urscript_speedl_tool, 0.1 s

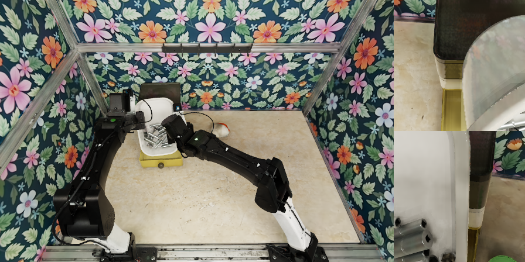R -79 657 551, -22 51 83, 97 5 23, 6. L -240 627 565, 1 68 74, 100 -6 3, 5. Camera 884, 0 78 63, 100 0 0

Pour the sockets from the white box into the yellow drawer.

speedl(in_tool([0.000, 0.000, 0.000, 0.00, 0.00, 0.00]), a=5) # right
rq_move(255) # right
speedl(in_tool([-0.003, -0.001, 0.003, 0.00, 0.00, 0.00]), a=5) # left
rq_move(255) # left
